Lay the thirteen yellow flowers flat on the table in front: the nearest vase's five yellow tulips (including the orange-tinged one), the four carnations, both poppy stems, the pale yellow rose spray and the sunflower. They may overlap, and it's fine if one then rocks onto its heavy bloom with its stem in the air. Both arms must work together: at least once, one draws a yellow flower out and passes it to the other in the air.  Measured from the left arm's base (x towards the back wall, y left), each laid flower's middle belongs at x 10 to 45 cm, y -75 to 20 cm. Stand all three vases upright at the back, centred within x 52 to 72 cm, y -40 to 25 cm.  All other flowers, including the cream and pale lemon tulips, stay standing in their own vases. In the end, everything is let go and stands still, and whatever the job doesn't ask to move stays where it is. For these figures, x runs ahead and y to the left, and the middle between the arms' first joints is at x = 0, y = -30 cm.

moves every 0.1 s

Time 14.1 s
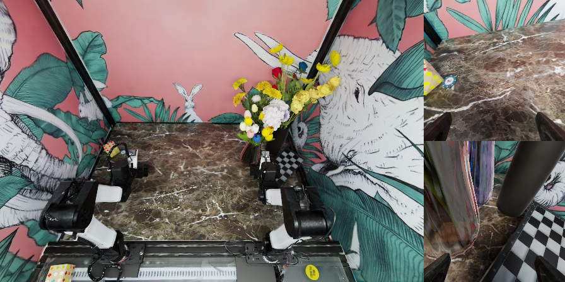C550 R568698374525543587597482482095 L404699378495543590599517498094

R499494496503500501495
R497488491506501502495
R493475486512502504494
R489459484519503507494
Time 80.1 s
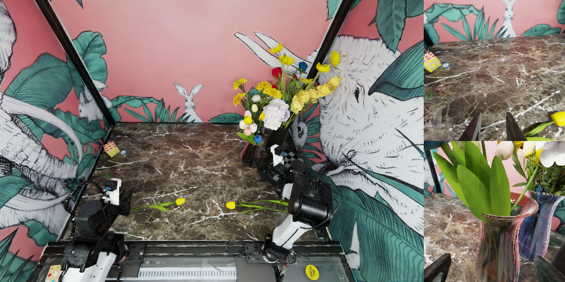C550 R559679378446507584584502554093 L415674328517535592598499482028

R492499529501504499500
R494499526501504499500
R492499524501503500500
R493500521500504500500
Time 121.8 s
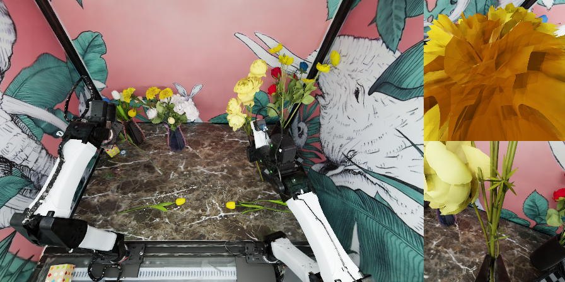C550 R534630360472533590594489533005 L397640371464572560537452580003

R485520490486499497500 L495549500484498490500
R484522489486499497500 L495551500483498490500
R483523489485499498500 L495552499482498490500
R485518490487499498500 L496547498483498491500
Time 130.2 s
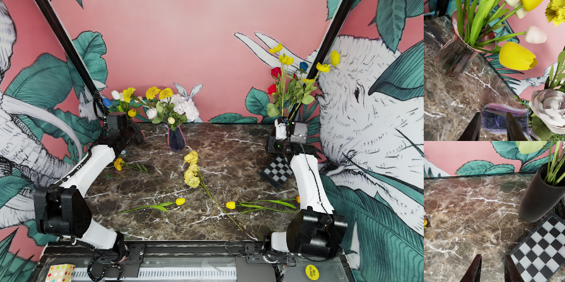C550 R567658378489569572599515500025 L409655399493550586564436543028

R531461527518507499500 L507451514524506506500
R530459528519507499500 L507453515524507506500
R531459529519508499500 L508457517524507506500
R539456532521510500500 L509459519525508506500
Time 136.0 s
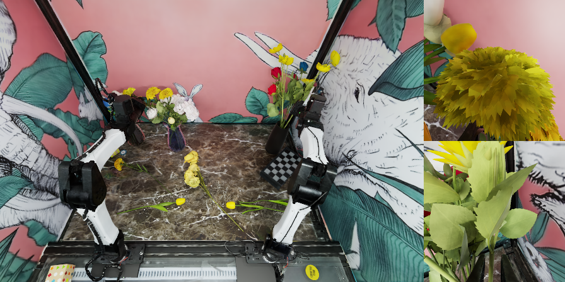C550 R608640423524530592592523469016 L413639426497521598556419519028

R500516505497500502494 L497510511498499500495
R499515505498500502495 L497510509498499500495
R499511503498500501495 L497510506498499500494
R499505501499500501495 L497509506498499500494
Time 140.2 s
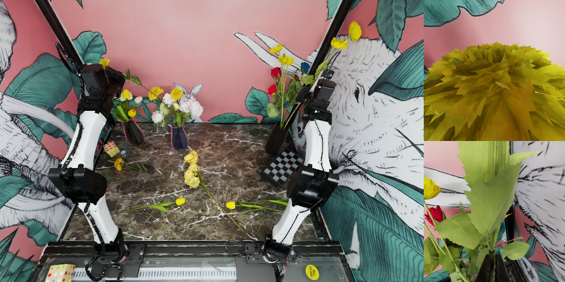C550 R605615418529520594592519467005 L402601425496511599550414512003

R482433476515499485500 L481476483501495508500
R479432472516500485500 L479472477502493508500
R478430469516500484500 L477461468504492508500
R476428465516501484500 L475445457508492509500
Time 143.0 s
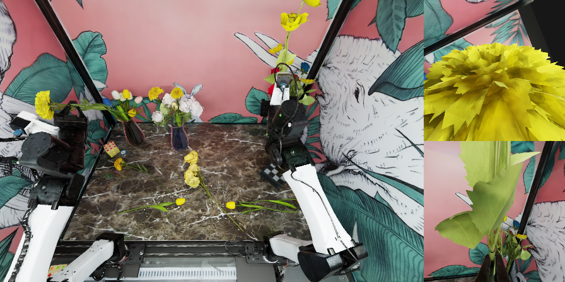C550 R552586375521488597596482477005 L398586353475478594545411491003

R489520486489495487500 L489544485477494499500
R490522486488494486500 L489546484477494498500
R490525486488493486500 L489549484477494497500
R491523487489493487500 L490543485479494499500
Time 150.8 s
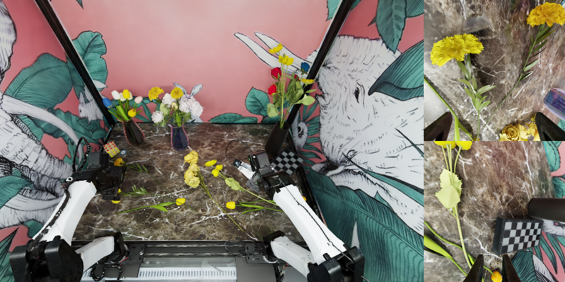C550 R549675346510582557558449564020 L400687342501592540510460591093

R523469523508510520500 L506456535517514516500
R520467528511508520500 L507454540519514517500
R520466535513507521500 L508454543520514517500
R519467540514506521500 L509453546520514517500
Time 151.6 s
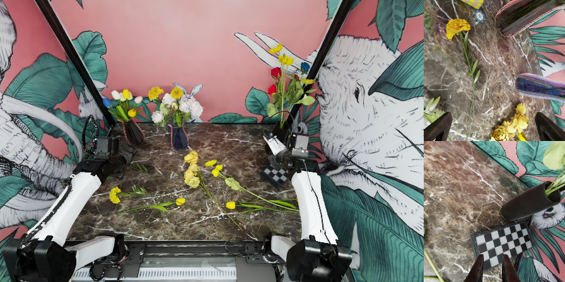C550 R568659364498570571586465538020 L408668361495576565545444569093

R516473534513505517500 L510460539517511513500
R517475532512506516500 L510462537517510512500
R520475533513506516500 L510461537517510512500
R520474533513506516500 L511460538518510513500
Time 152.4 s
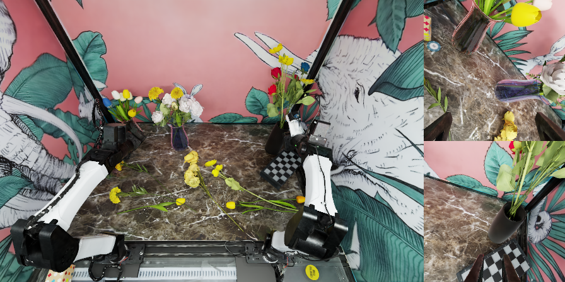C550 R582647382493554584597485518020 L415655379497559581569443544093

R523475532513507516500 L514457537519511512500
R524474532513507516500 L514456538519511512500
R522475530512506515500 L515458535519510511500
R524474532513507516500 L517458537519511511500
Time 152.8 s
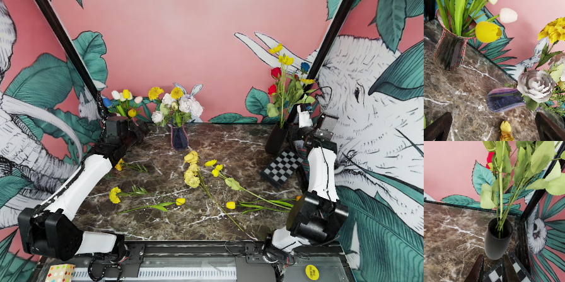C550 R590642391492545589600498510020 L418649387499550587578446531093

R524475533513507517500 L518458537520512512500
R522477531513506515500 L517459535519512510500
R524478532513507515500 L519458536520513511500
R524477533513507516500 L520458537520513511500
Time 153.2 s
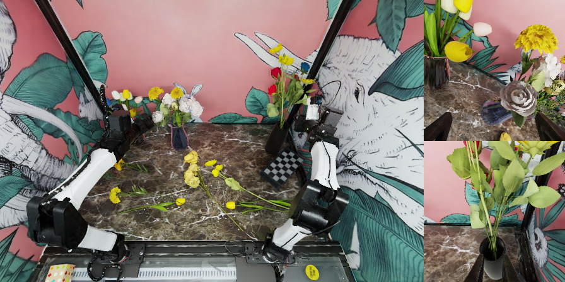C550 R596638400493535593599512503020 L422643397504540592586451518093

R523477531513507515500 L519459535519512510500
R521480529512506514500 L517462532518511509500
R517483525511506512500 L516466528517510508500
R515485523510505510500 L514467525516509507500
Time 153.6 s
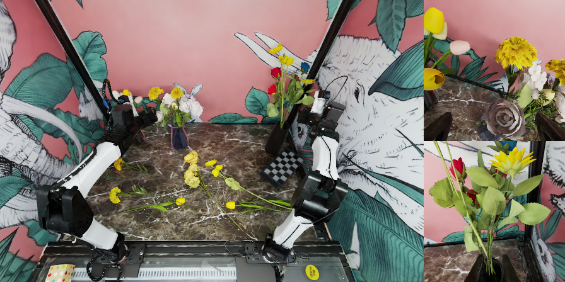C550 R601634408495527596597523499020 L425639404508532594590457507093

R514487520508505509500 L513470522515508506500
R513489517507504507500 L511471519514507505500
R510491513506504505500 L509473514512506504500
R509493511505503504500 L509474513511505503500
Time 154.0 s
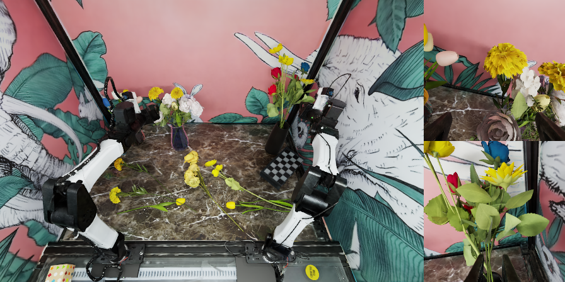C550 R604632413496522597595531497020 L427637409513527595592462499093

R509494510505503504500 L508475512511505503500
R509494512505503503500 L508476513511505502500
R509496512505504503500 L508478513511505502500
R509496512505504503500 L507478513510504502500
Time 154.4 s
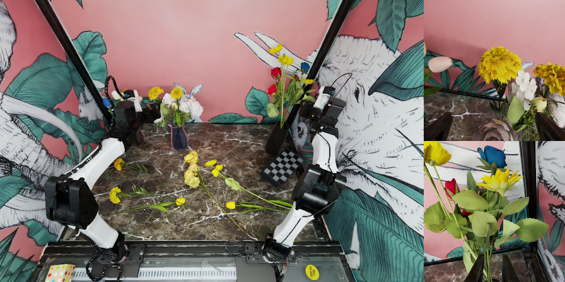C550 R605631415497519598594534497020 L429636411515524596593464495093

R508496509504503502500 L506478511510503502500
R507496507503503502500 L504477509509503501500
R506496505503502501500 L504478507509503501500
R505497504503502500500 L504479506508502501500
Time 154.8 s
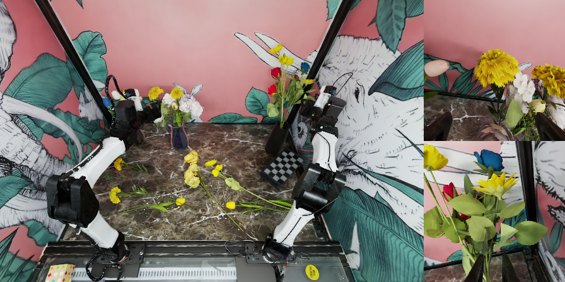C550 R606630416497518598593536496020 L429635412516523596593465493093

R505498504 L503481506508502500500
R504499504 L502481506508502500500
R504500504 L502483505507501500500
R503500503 L501488503505501500500
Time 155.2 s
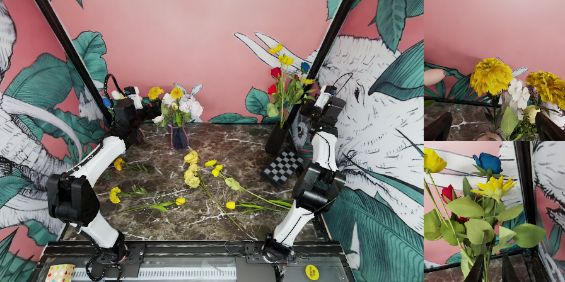C550 R607630417498517599593536496020 L430632413517518597593465490093

R502500501 L500494502
hold
hold
L499502500
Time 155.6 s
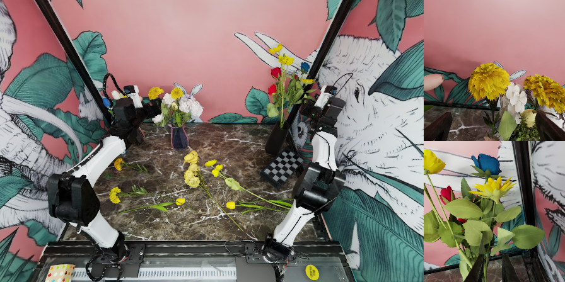C550 R607630417499516599593536495020 L430630414518516597593466488093

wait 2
R499498506499501502500 L500501502498499498500
R499496513499502504500 L499501504498499496500
R500498521498502505500 L498502508497498490500
R499506526497502506500 L497506511496498486500
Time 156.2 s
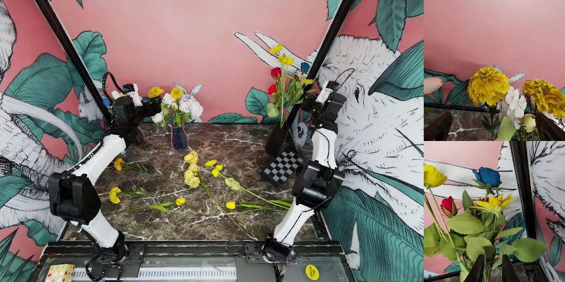C550 R608625422501512599593536495020 L430629415518515597592463489093

R499515528495502506500 L498508516495498485500
R500520528494501505500 L500508519495498485500
R501519527494501504500 L503507523496499489500
R501517526495501503500 L505508523497499493500
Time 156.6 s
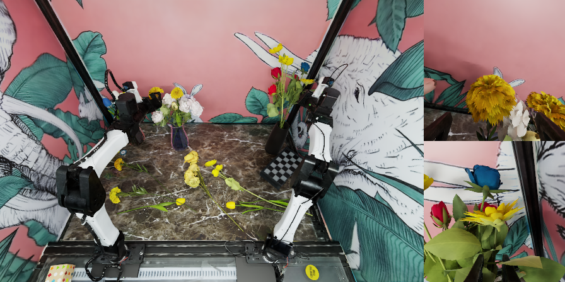C550 R608628431501514599592539494020 L430630423517514597587452491093

R500514517496501502500 L504508516497500495500
R499514513496501502500 L503510513497500497500
R499514510496500502500 L503508511497500497500
R500511510496500502500 L503506513497500498500
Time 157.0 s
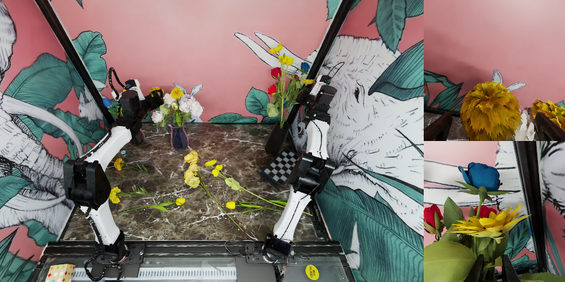C550 R608628436501514599592539493020 L431631428518514597587451492093

R500512510496500502500 L503507511497500498500
R499513506496500502495 L503509509496500498500
R498514504496500502495 L503510508496500498500
R498513502496500502494 L503509508497500498500
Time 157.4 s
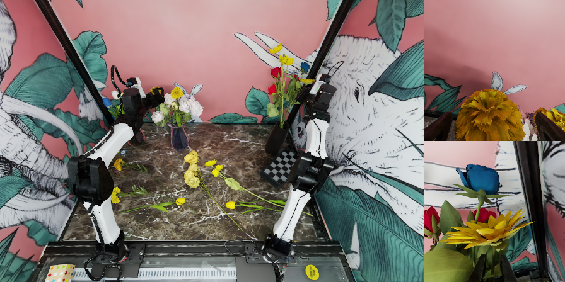C550 R609628437502514599592539493015 L431631431518514597587451492093

R498513502496500502494 L503509509497500498500
R498513502496500502495 L503509507497500498500
R498513502496500502495 L502508504497500498495
R499512501496500501495 L502508501497500498495
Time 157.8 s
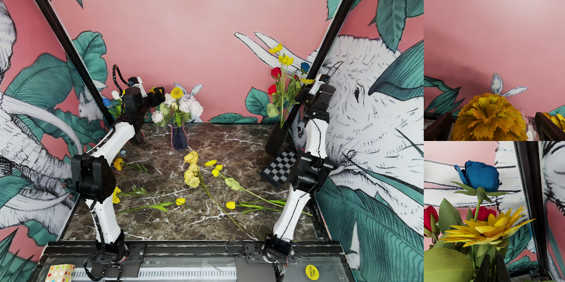C550 R608629437502515599591540493005 L432632433518514597586451492091

R499510501497500501495 L502507500497500498494
R500508501 L502507500497500498494
R500508501 L502507500497500499494
R500508501 L502506500497500499494
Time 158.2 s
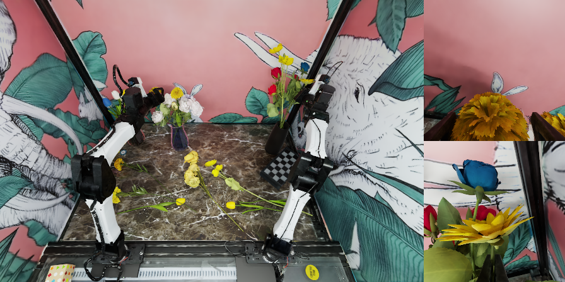C550 R608629437502515599591540492003 L432632433518515597586450492082

R500508501497500500507 L502505500498500499494
R500508501 L501503499499500499494
R500507500 L501502499499500500494
R500507500 L501501499500500500494
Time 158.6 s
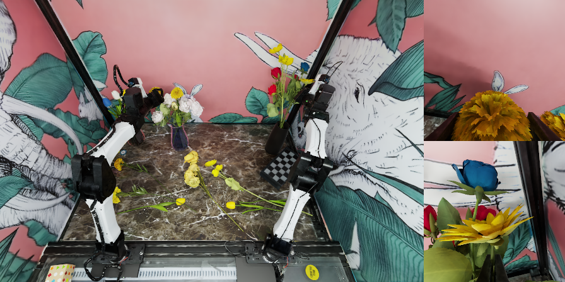C550 R608629438502515599591540492003 L432633433518517597586449493074

R500507500 L501501500500500500494
R500507500 L500500500500500500494
R500507500 L499500500500500500494
R500507500 L500501500500500500494
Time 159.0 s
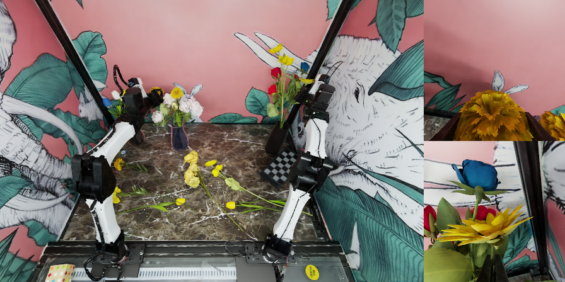C550 R608629438502515599591540492003 L432633433518517597586449493065

R500506500 L500501500500500500494
R500506500 L500500500500500500494
R500506500 L500501500500500500494
R500506500 L500500500500500500494
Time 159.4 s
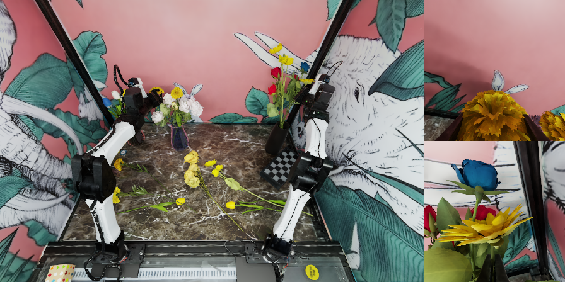C550 R608629437502516599591540492003 L432633433518517597586449493058

R500506500 L500500500500500500494
R500506500 L500500500500500500495
R500505500 L500500500500500500495
R500505500 L500500500500500500507
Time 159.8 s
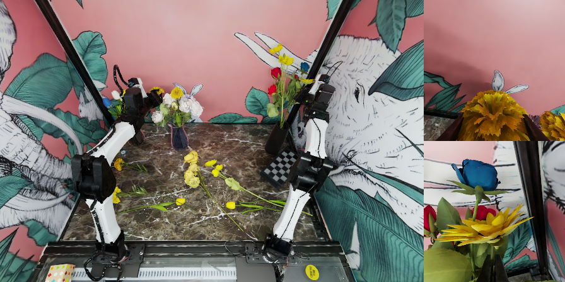C550 R608629437502516599591540492003 L432633433518517597586449493058

R500504501
R500505500
R500504500
R500504500
R500504501
R500504500
R500504500
R500504500
R500504500
R500504500
R500504500
R500504500
R504500493502500501500 L497491500
R508495486504501502500 L494482500501499500500
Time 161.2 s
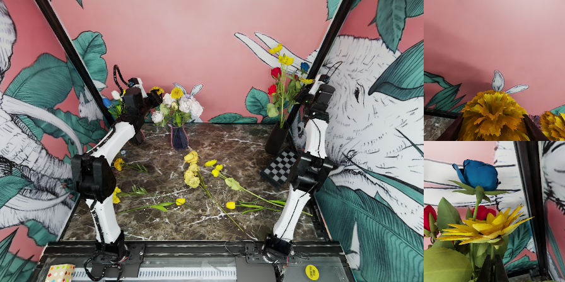C550 R608629437502514599592540492004 L432633433518517597586449493058

R514481476508502504500 L488465497503499499500
R517469468510502505500 L482450494506498497500
R517452469512502504500 L474442488508497496500
R513434471513501502500 L470439482509496494500
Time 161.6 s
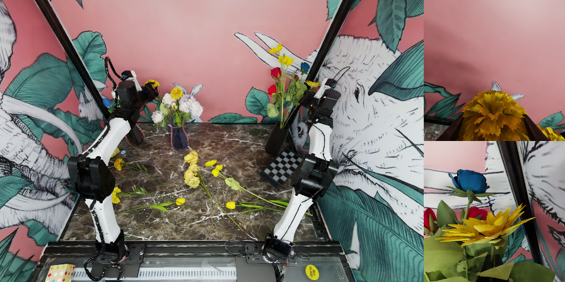C550 R613629431505512599590543490004 L427623433516513598585447493058

R503416473515500500500 L468437473510496494500
R497416476516499498500 L477444474510498495500
R496417479518500497500 L487451477509499497500
R496421481519500496500 L496465483507500498500
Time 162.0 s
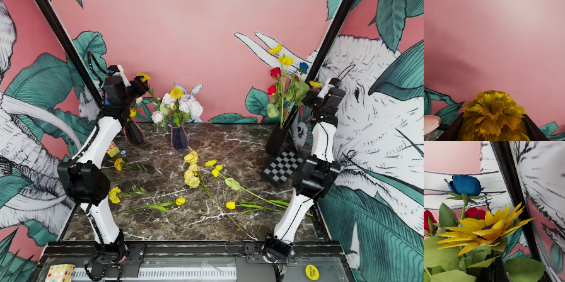C550 R615628429505515599589544489004 L420614430512508599583444494058

R495422482520500496500 L500476489505501499500
R495422482520500496500 L500480490504501499500
R495422482520500496500 L500480490504501499500
R495423482520500496500 L499480491504500499500
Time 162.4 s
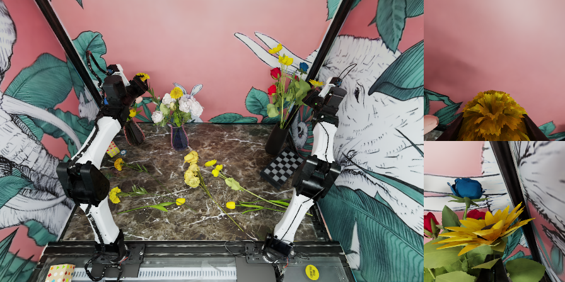C550 R615624429505513599589545489003 L420612429513507599582443493058

R495429483518500496500 L499482492504500500500
R495426481518500495500 L488472485506499498500
R495431480517501495500 L478467476508497496500
R497441478514501495500 L468462468510496494500
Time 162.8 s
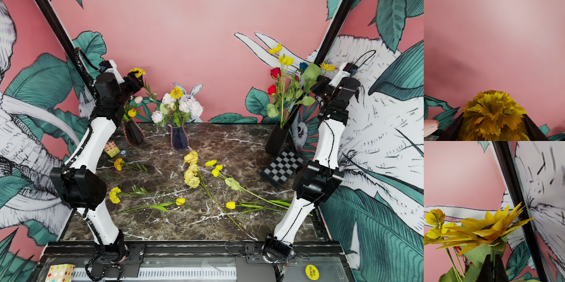C550 R613601421506496600591542497003 L417603423512500599581442490058

R497451475512502495500 L464461465511495494500
R497455473512502495500 L466463467510496494500
R495457469512502495500 L469465477507498495500
R493460467512503495500 L471467485504499496500
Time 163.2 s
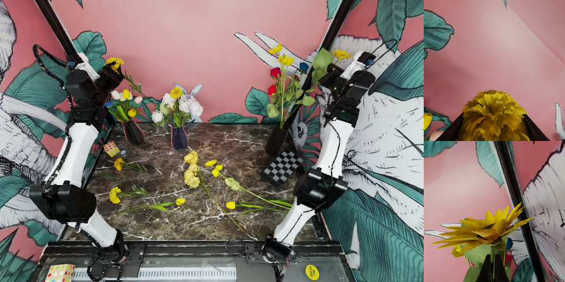C550 R610582410507482598593538501003 L404586411506486599578439487058

R495464468511503496500 L471466490501500496500
R497465471510503496500 L471465491500500497500
R501466475508502497500 L475473489498500496500
R503467478506502498500 L479488490495500495500
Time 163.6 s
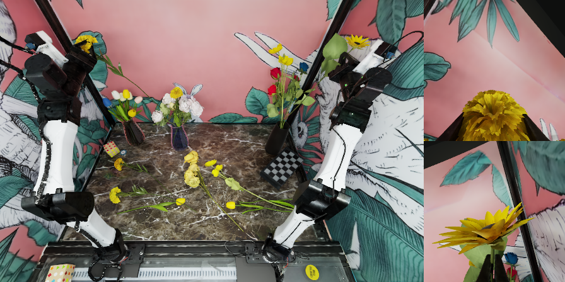C550 R607565397507469595595532503003 L395563400503474596578440481058

R496477480505502499500 L490510489493501494500
R487490481504501499500 L499520484494500494500
R482503484503501500500 L505520475496499494500
R489508492 L505510477500499496500
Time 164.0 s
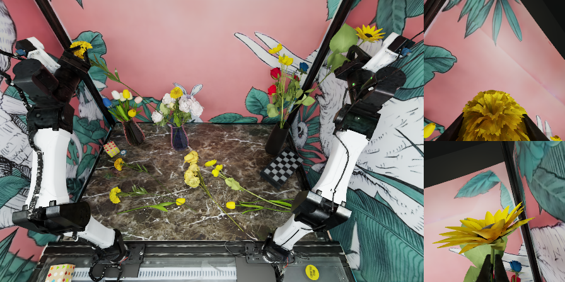C550 R602557387507463593596529505003 L394566393503479598575435484058

R486509494503503500500 L506500473504498497500
R483512493504503500500 L508501474504498497500
R479516491504504500500 L510508473502497496500
R486511493504504499500 L507508482501497496500
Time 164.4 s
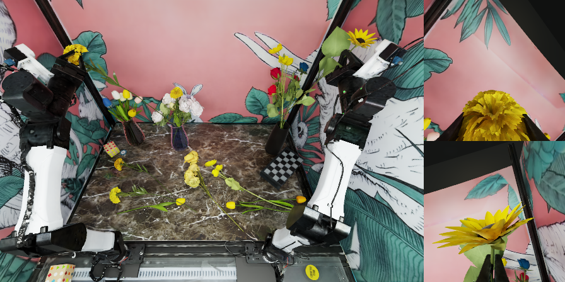C550 R592557379505459591596528507003 L399563378502472596573435480058

R483505492505505498500 L509508484499498499500
R480506494504505498500 L512510487496498501500
R474512496502505499500 L517516488493499503500
R484513502500505499500 L513519496491499503500
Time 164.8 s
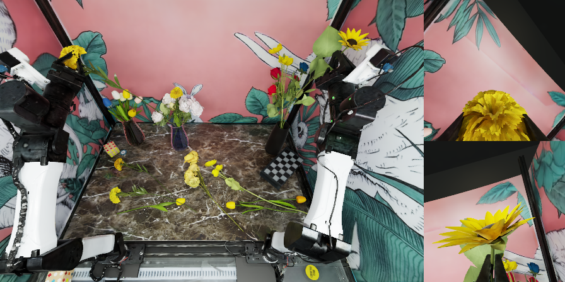C550 R581554371503453588596526510003 L405559368504468595572436476058

R485521506495505497500 L511530502488500508500
R483532511489503496500 L511540508484501512500
R484540517485502496500 L512544512482502513500
R483550520480500494500 L516548512481504516500
